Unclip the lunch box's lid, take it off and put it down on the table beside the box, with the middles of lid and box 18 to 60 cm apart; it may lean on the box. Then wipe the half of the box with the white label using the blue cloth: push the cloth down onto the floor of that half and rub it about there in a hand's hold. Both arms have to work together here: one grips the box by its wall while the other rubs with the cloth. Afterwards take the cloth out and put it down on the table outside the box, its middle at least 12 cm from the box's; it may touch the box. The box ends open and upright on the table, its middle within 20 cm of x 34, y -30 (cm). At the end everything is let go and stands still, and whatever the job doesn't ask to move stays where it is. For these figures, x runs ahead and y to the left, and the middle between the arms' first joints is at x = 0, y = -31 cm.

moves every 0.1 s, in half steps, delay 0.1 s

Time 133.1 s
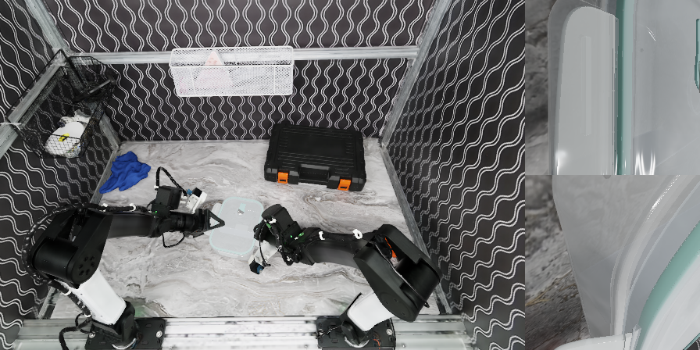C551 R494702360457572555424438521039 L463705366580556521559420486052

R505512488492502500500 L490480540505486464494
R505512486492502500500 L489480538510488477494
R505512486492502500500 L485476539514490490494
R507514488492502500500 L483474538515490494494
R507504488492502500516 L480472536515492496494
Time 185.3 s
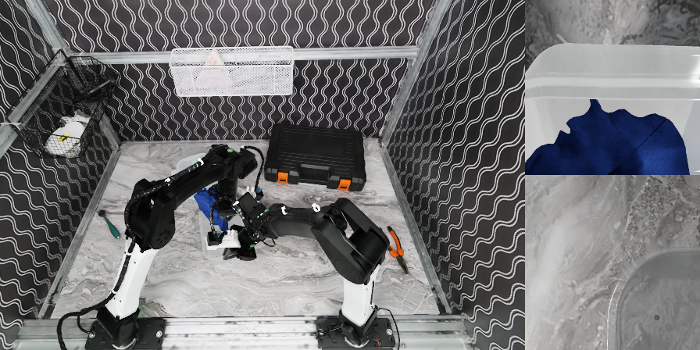C551 R468705339436575481475503597006 L466701373483598494527499404051

L540564520496500507490
L535564516
L527564507
L502564493494498502490
L485562481493498504490
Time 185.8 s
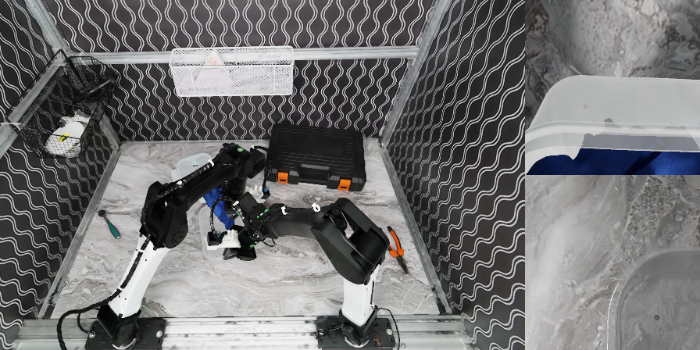C551 R468705339436575481475503597006 L470702375480598496527502404051

L460558473491498504490
L443552471491498504490
L428546469489498505490
L419546467487498507490
L427544476486500508490
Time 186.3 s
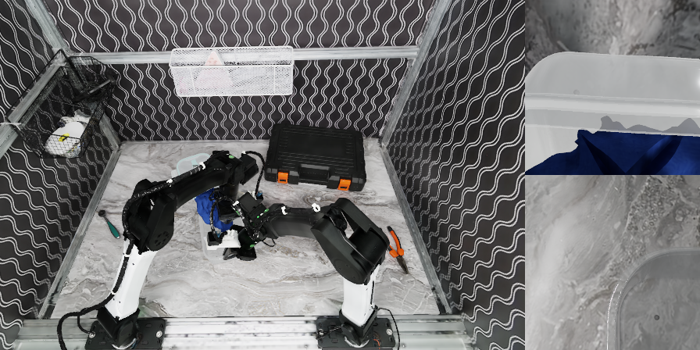C551 R468705339436575481475503597006 L465705373482598499528504404051

L437540481487502507490
L454536489487502507490
L455536493486498508490
L471536501484496510490
L484536508487496512490
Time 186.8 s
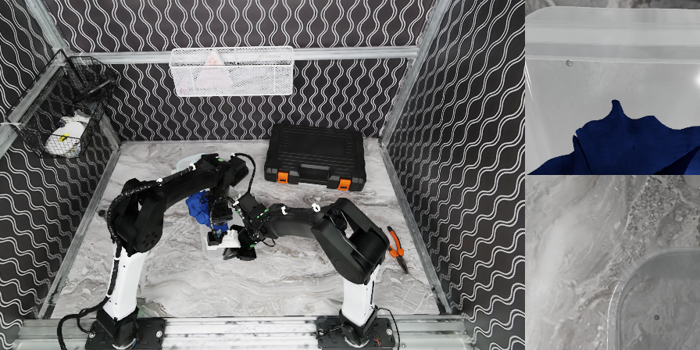C551 R468705339436575481475503597006 L459706372485599499526503404051

L504538515487496514490
L523540523488496511490
L541540524492498510490
L558540526497500505490
L561540521
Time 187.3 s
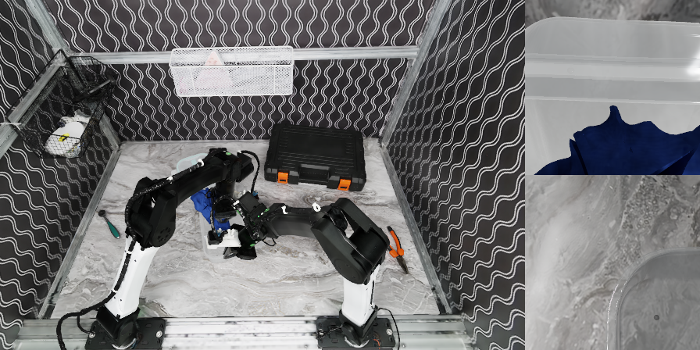C551 R468705340436575482476502597006 L462706374479597492529498404051

R498502494 L560540515
R498502494 L542538503
R498500494 L528538487
R498500494 L506534474492498502490
R498500494 L488532470492498502490
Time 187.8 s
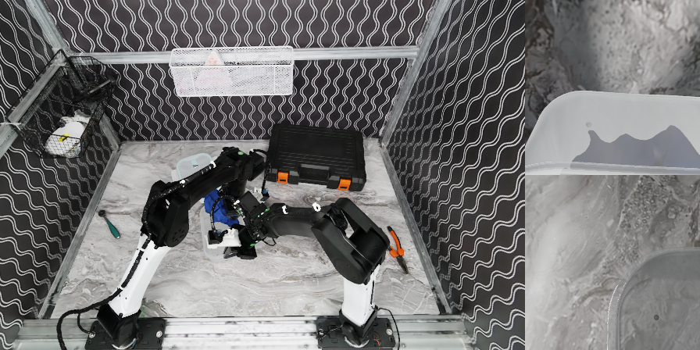C551 R468705341436575483476502597006 L469708377479598496527502404051

R498502494 L500500500500500500490
R499502496 L500500500500500500490
R499500496 L504504501
R499500496 L496516491495500503490
R499500496 L496516491495500503490
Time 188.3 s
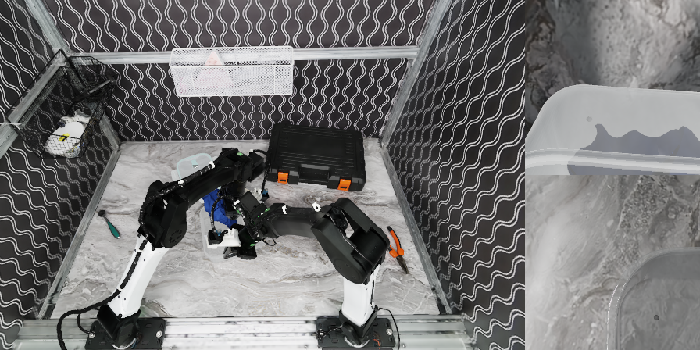C551 R468705341436575483476502597006 L469707377479598499527504404050

R499500496 L497514490495500503490
R499500496 L498514492495500503490
R499500496 L498512492
L498512492
L498512492
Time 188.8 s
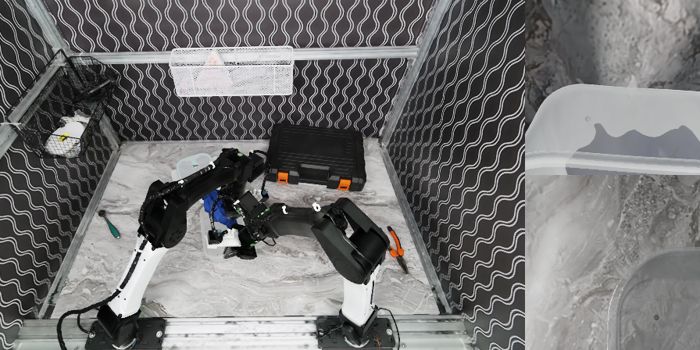C551 R468705340436575483476502597006 L469707377479598498527504404050

L498512492
L498512494
L499510496
L499508498
L499506498
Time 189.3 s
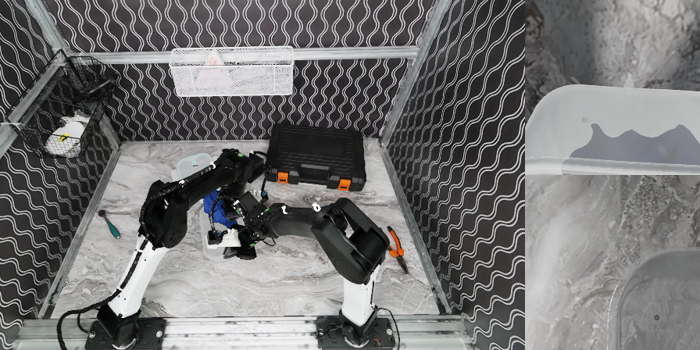C551 R468705340436575482476502597006 L468707376478597497527503404050

L499506498
L502506499
L502506499
L502506499
L502504499
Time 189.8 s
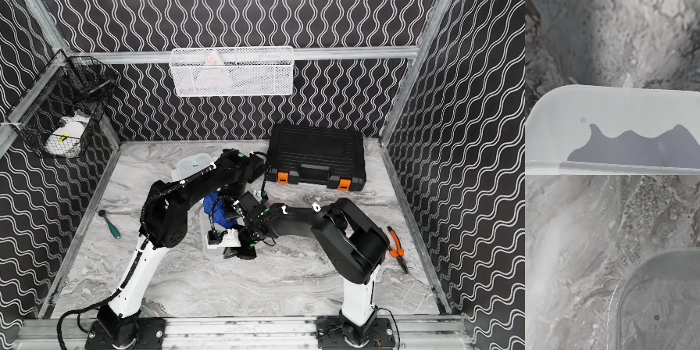C551 R468705340436575482476502597006 L468708376477597496527503404050

L502504499
L502504499
L502504499
L500504500
hold
L500504500
L502504499
L502504499
L502504499
hold
hold
L502504499
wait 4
L498518484494500500490
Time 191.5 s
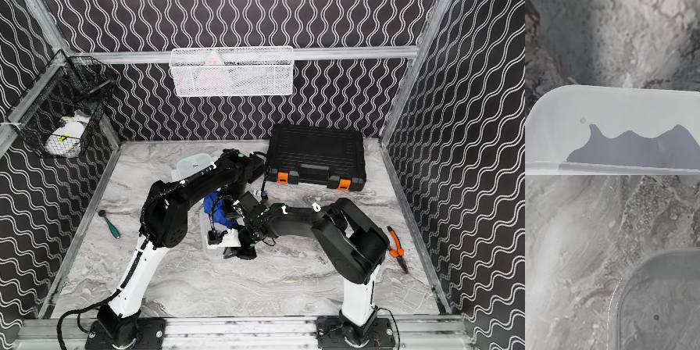C551 R468705340436575482476502597006 L468708376477597496527503404050

L496534468487498499490
L476532463487498499490
L460524465491498496490
L445522463488498495490
R503502503 L433522466487496497490
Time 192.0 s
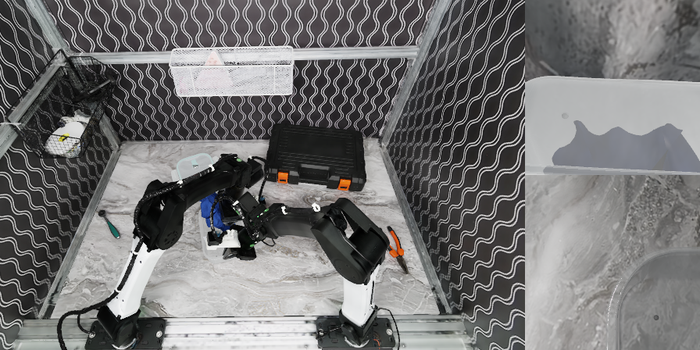C551 R467705339436575481474502597006 L465709372476597497526503403050

R504502507 L431522475487496497490
R504502509 L427520482485496500490
R504502509 L430520487485496504490
R504502509 L434522492484494510490
R504502507 L449524501483494515490
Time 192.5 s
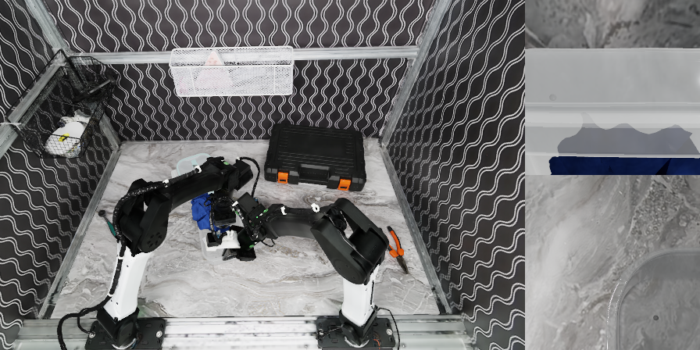C551 R467705339436574481473502596006 L462709370484599498525502403050

R503502505 L463526508486494516490
R503502505 L481526515486494516490
R503502505 L502528522489494513490
R503502505 L521530525494496510490
R503502503 L538532527498498507490
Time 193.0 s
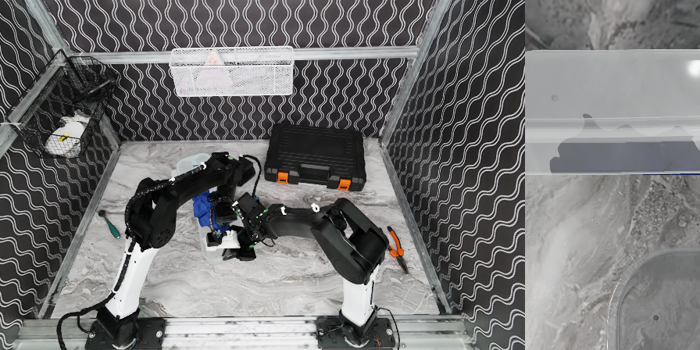C551 R467705339436574481473502596006 L462708371479597490527496404050

R503502503 L550532524
R503502503 L557532522
R503502503 L549532512507502494490
R503502503 L539530498502500491490
R503502503 L517526487500500492490
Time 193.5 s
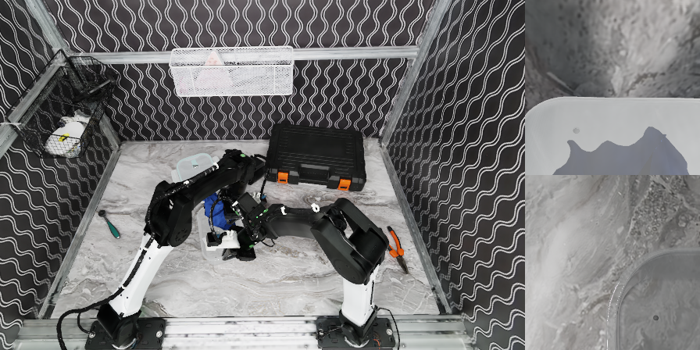C551 R467705339436574481474502596006 L467709374473596490528498404050

R503502503 L500524484499498490490
R503502503 L480520478499498488490
R503502503 L466518472497498488490
R503502503 L447518472492498492490
R503502503 L433518474490496494490
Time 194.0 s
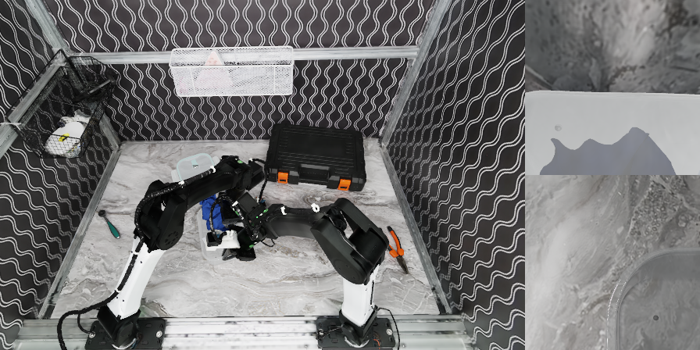C551 R467705339436574481474503596006 L465710371475597496525503403050

R503502503 L429516483488494495490
R503502503 L422516485487492499490
R503502503 L423516491483490506490
R505504503 L426518494482490511490
R505504503 L440520501483490515490
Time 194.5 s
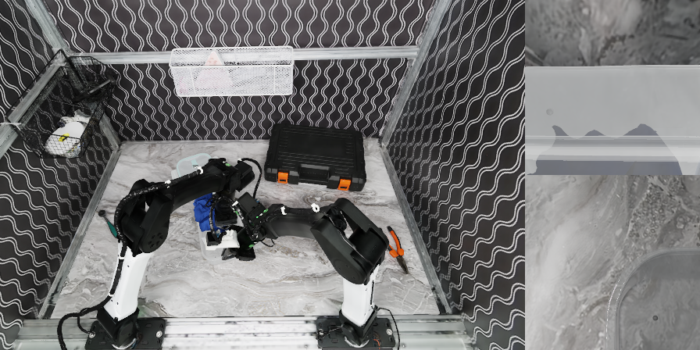C551 R467704339435574481474503597006 L463710371484599499522503403050

R505504503 L452522506484488517490
R504504501 L473524509484490517490
R504504501 L493526514486490516490
R504504501 L513526517489492513490
R504504501 L529526517494494510490
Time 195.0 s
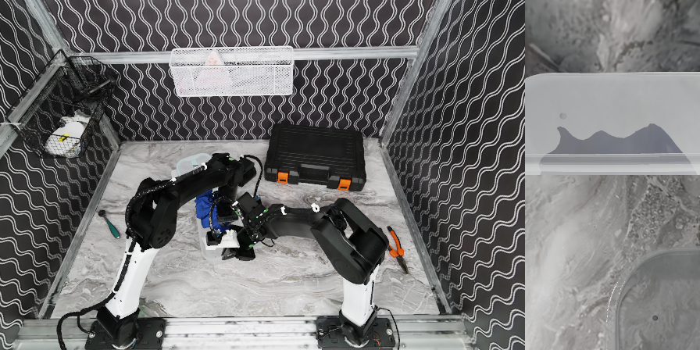C551 R467704339435574481475503597006 L463709373480598493525498403050

R504504501 L538524511497496505490
R504504501 L548524508
R504504501 L543522505
R504504501 L535518499502500493490
R504504499 L515516494502500491490
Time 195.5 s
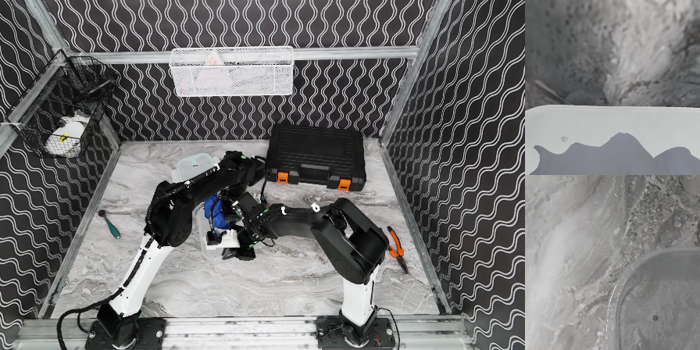C551 R467704339435574481475503597006 L467711373473596489529497404050

R503502497 L503514489502502491490
L502510491503502489490
L501504496503502489490
L497504495499502490490
L490502492498502492490
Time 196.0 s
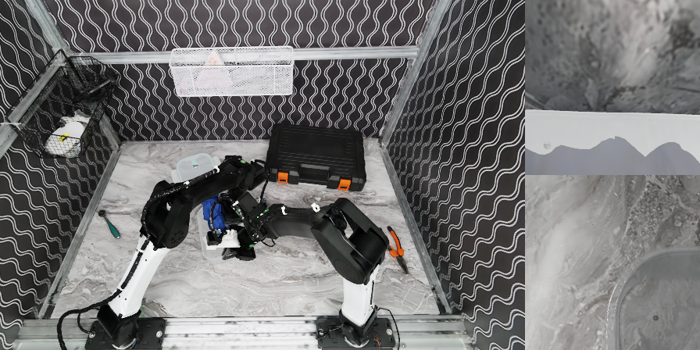C551 R467704339435574481475503597006 L467712372474596492528499404050

L485502491496502493490
L480502489497500495490
L476502488495500495490
L472502487493500496490
L474502486491500498490
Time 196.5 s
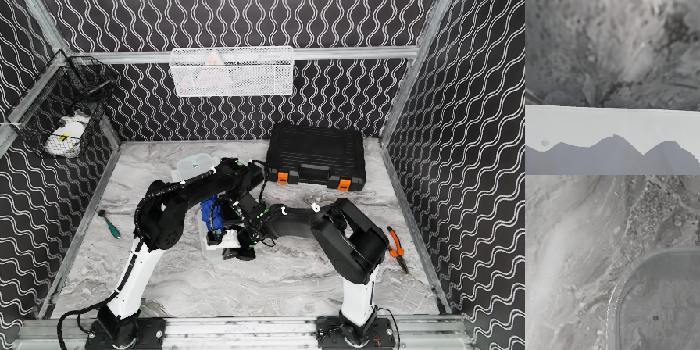C551 R467705339435574481475503597006 L466712371477597495527502404050

L474502488489500499490
L474500488490498501490
L474502488488498501490
L474502488488498501490
L474500488488498501490
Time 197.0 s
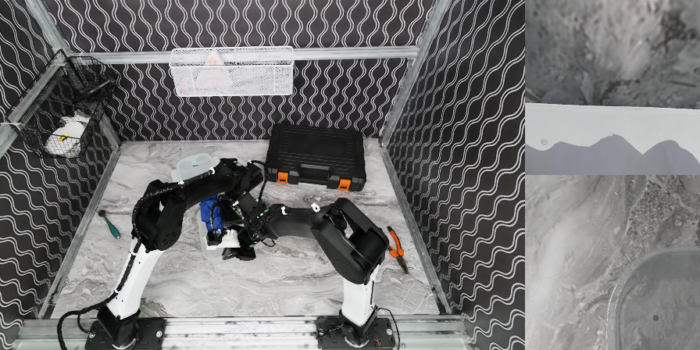C551 R467705339435574481475503597006 L466712371477597496527502404050

L474500488488498501490
L474500488488498501490
L474502488488498501490
L474502488488498501490
L474502488488498501490
L451500486488498501490
L429500483488498501490
L415500485488498501490
L406500487487496505490
L410502497488494509490
L414504502488492516490
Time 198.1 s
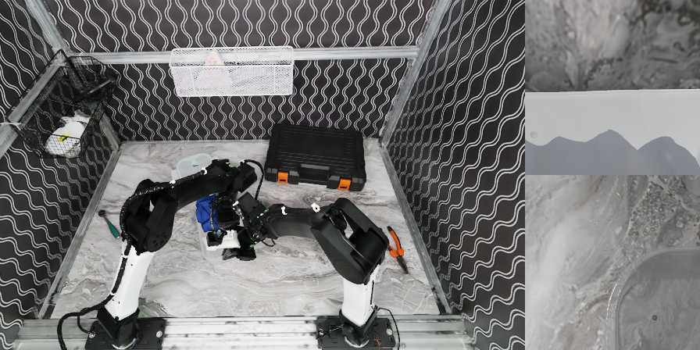C551 R467705339435574481473502596006 L465712370485599496523500403050

L426506511488490518490
L439508520489490520490
L458508528491490521490
L478510533495492520490
L497510538498492517490
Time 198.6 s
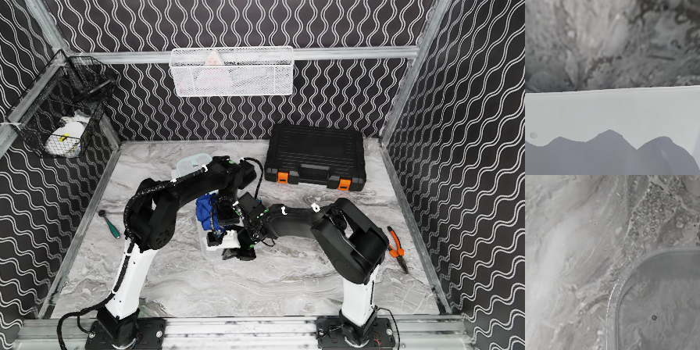C551 R467704339435574481473502596006 L465711370484598490525495403050

L516512539502496514490
L525512533504498509490
L529510523505500505490
L525510516506502500490
R497498497 L521510511508504498490
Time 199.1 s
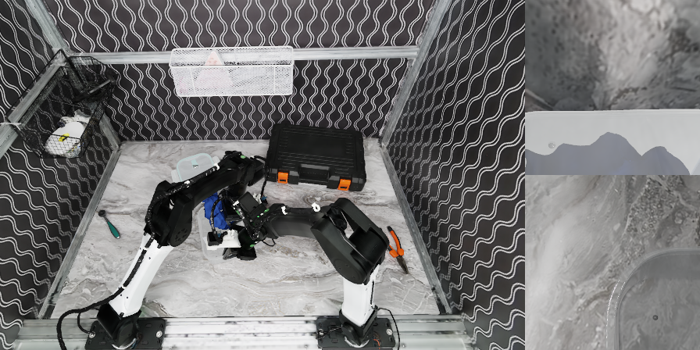C551 R468705340436574481474502597006 L468711373475596486529494405050

R497498497 L505510505509504496490
R497498497 L493510498509504494490
R497498497 L475506492508502492490
L466502490506502490490
L467500492502502493490
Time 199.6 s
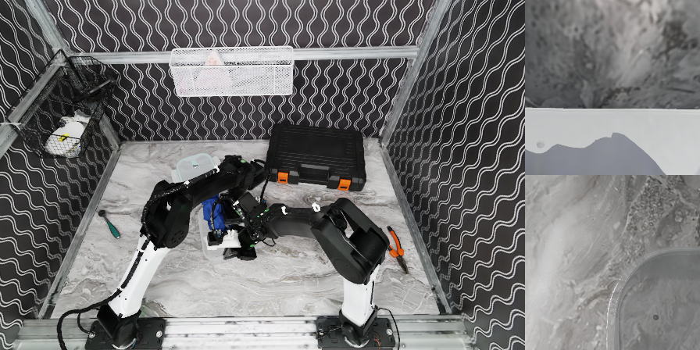C551 R468705340436575481474502597006 L467712371475596491528498404050

L455500493
L444500490494498502490
L437500488490498503490
L430500487489496505490
L431500489487494507490
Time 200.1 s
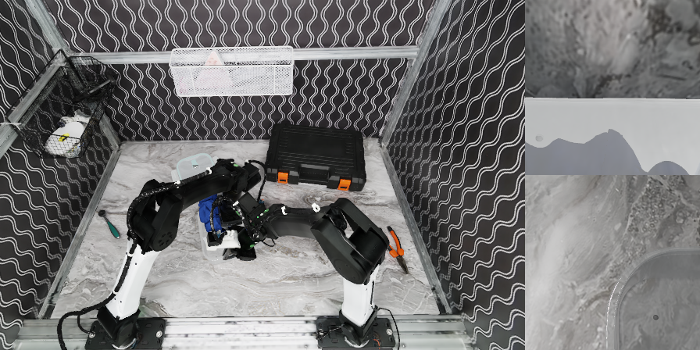C551 R467705339436575481474502597006 L466712370481598496525501403050

L427502490488494511490
L421502492489492513490
L417502491489492515490
L411504490488492516490
L409504491488490518490
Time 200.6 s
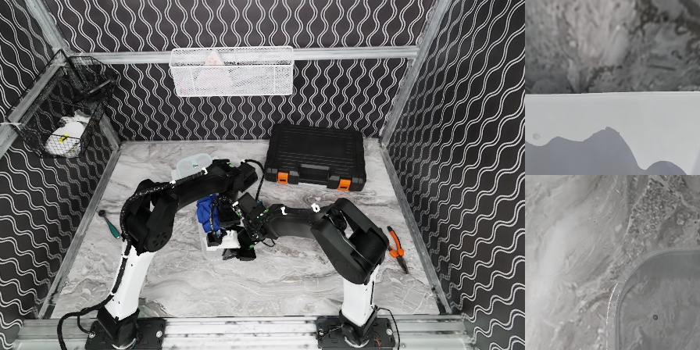C551 R467705339436574481474502597006 L465712370485599497523500403050

L411504492486490518490
L411504492487490520490
L414506494487490520490
L414506494487490522490
L414506494487488522490
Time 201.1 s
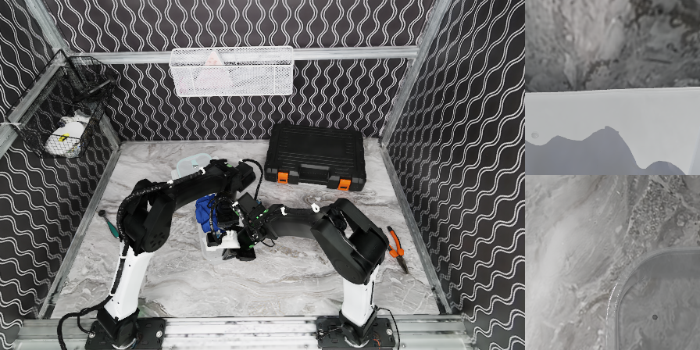C551 R467705339436574481474502597006 L465711370487599496522499403050

L414506494489488521490
L414506494489488521490
L414506494487490522490
L414506494487490522490
L414506494487490522490
L414506494487488522490
L404500496487488522490
L395494501487488522490
L409490507487490522490
L425486515490490523490
L451482525490488525490
L473482532494490526490
L499486535498492523490
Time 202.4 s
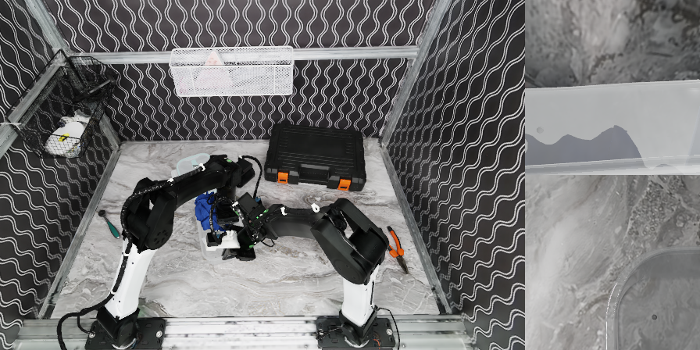C551 R467705339436574481474502597006 L465710371486599491524494403050

L519490532501496518490
L529490525504500514490
L538488519506502507490
L526488512509502502490
L519490508510502499490
